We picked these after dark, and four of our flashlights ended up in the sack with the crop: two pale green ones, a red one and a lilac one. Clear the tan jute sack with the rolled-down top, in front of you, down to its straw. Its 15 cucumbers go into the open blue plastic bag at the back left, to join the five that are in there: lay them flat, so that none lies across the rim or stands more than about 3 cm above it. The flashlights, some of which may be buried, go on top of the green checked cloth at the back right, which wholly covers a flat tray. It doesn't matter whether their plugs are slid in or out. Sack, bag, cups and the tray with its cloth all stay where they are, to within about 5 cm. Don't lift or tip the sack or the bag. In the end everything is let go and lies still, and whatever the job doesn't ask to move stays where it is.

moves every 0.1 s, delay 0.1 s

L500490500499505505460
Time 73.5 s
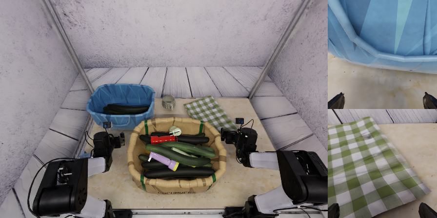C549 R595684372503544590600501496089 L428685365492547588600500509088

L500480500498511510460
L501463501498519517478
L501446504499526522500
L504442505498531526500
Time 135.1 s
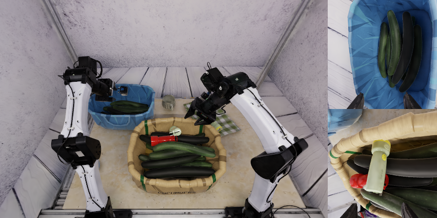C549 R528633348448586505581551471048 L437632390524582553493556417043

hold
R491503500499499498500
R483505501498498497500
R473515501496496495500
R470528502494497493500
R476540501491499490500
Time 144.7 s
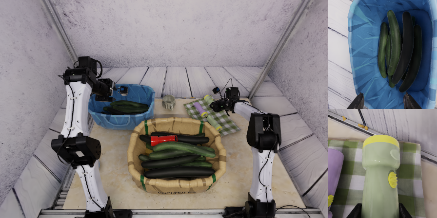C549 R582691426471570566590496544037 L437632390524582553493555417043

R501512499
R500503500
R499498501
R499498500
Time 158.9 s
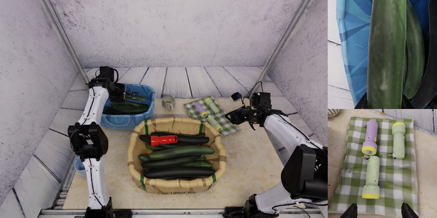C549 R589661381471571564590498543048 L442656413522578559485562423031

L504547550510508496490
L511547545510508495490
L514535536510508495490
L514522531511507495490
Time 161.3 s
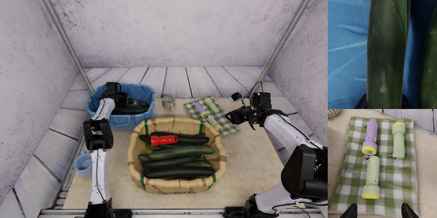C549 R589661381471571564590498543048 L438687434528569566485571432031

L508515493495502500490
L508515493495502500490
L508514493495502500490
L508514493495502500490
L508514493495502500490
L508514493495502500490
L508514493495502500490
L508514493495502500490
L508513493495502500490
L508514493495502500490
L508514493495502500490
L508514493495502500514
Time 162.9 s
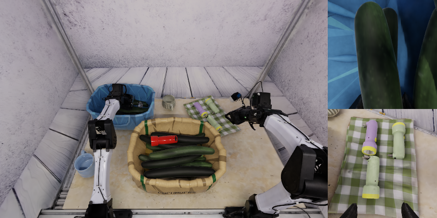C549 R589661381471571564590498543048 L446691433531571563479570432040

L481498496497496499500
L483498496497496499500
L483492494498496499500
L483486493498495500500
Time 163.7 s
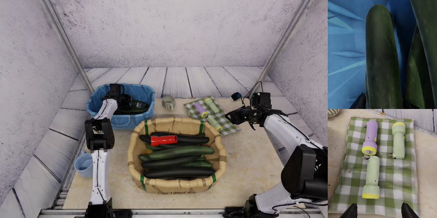C549 R589661381471571564590498543048 L444689429534571561482569430039

L486430459496494503500
L489422455496493503500
L493417452495493503500
L495418447494493502500
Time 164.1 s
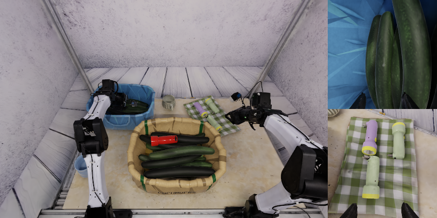C549 R589661381471571564590498543048 L440675416531577555485561422039

L495423445492493502500
L493425446492493502500
L493431451494493503500
L494438454494494503500
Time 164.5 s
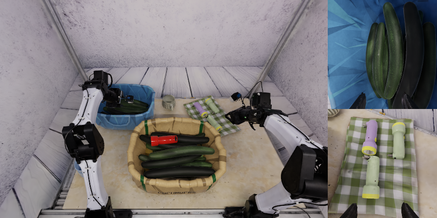C549 R589661381471571564590498543048 L439656401529583548489552416039

L496450462496495503500
L497459470498496502500
L498474479499497502500
L498478487501498503500
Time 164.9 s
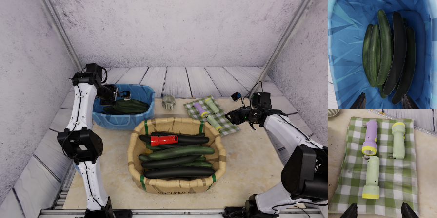C549 R589661381471571564590498543048 L438645392527586542492546411039

L498478494504498503500
L498478498506498503500
L498482500506499503500
L498483501506499503500
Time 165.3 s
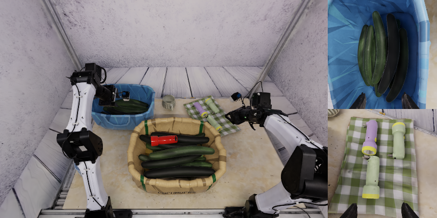C549 R589661381471571564590498543048 L438644389527588540493543410039

L499483501506499503500
L500483501506499502500
L501486501505500501500
L501492501503500501500
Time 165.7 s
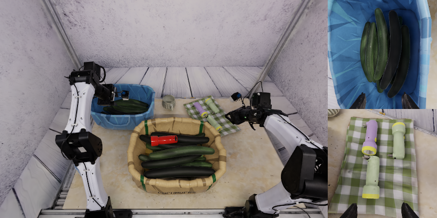C549 R589661381471571564590498543048 L437641389525587543493546411039

L501499502
L501503502
L501503502
L501503502
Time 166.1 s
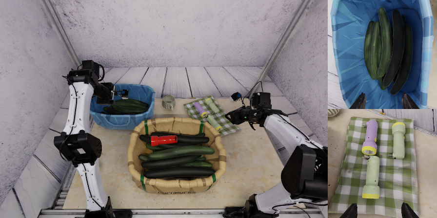C549 R589661381471571564590498543048 L437639389524586545493548412039

L501503502
L501503501
L501505501
L501506501
L500506501
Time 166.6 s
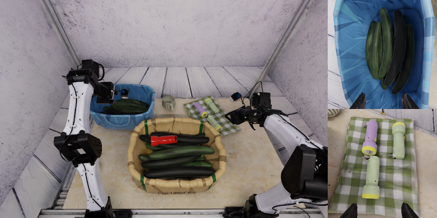C549 R589661381471571564590498543048 L437638389524586546493549413039

L500506501
L500506500
L500504499
L500502499
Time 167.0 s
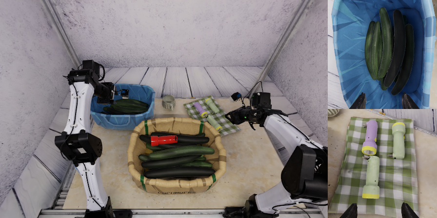C549 R589661381471571564590498543048 L437639390524586545493548413039

L500502499
hold
hold
hold
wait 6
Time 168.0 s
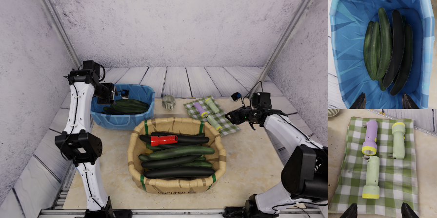C549 R589661381471571564590498543048 L437640389524586545493547412039

hold
R495492497500497499500
R490484494500495498500
R481469489499489495500
R472457483499484494500
R459447474499478491500
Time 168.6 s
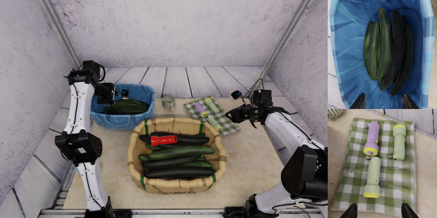C549 R588656381470572562588496547048 L437640389524586544493547412039

R452445465497474490500
R444450455495472489500
R441457450494472489500
R438476444493472488500
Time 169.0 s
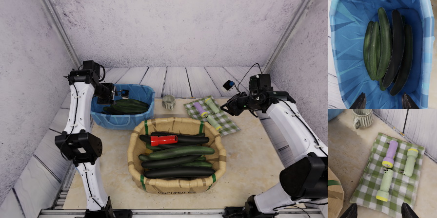C549 R572636376461573556573487567048 L437640389524586544493547412039

R438489443492473486500
R439500443492474485500
R439501446494475485500
R441506450495476485500
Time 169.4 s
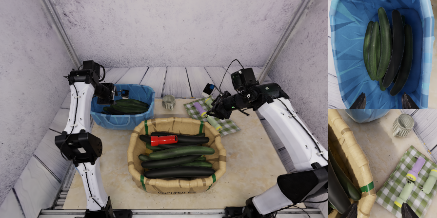C549 R548629361454579541547483586048 L437640389524586544493547412039

R442509453495477485500
R444511457495478485500
R447509459496479485500
R455508464497481486500
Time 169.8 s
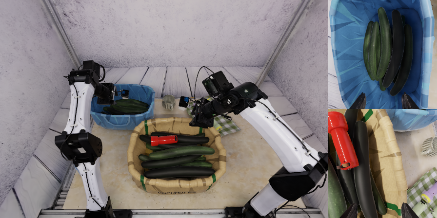C549 R526629346454585526520481596048 L437640389524586544493547412039

R464508467497484487500
R477509474497488489500
R485509479497491490500
R496508486498494492500
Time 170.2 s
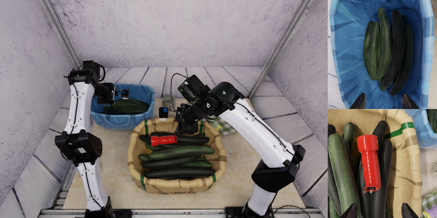C549 R511629337457588518501481598048 L437640389524586544493547412039

R501507491498497493500
R505506493498498494500
R504505495499499495500
R503506495499498496500
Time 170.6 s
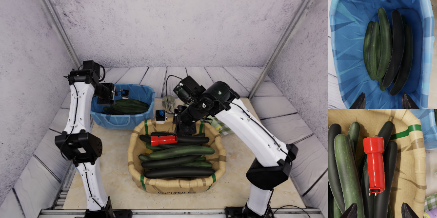C549 R510629336459590516498482598048 L437640389524586544493547412039

R503507495499498496500
R502506496499499497500
R502505497499499497500
R501504498
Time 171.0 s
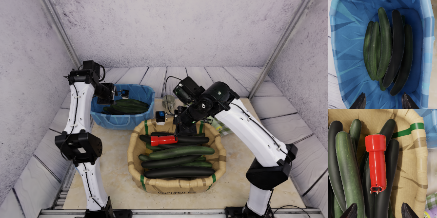C549 R510630335461591515496482598048 L437640389524586545493547412039

R501503499
hold
hold
hold
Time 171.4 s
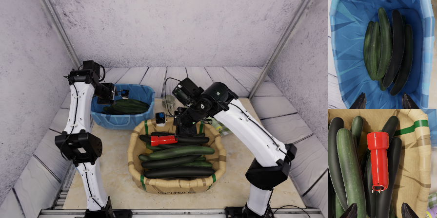C549 R511631334462592515496482598048 L437640389524586545493547412039

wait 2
R494507502498499500500
R489514504496498499500
R480529507491496497500
R472538508488494496500
R473539505491495498500
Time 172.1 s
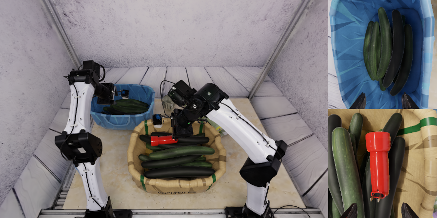C549 R507637337466594509493488599048 L437640389524586545493547412039

R478537500494496500500
R484526495498498503500
R484515499501499506500
R485503502503500508500
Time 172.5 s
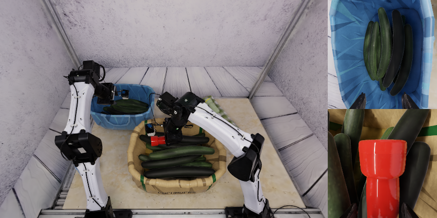C549 R502655337474596499489498599048 L437640389524586545493547412039

R486493502504500509500
R489489501504501509500
R490491500503501507500
R492490499502501506500
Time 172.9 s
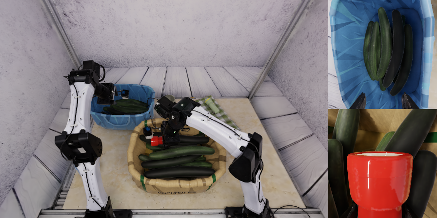C549 R499659337471596500488496599048 L437640389524586545493547412039

R494490499501501505500
R496490498500501504500
R498490498500502504500
R498490498500502504500
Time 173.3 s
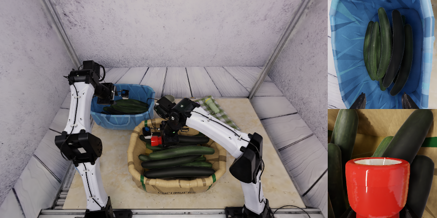C549 R498659338470595501488495599048 L437640389524586545493547412039

R499490498500502504500
R499489497500501504500
R500490498500501503500
R500491499
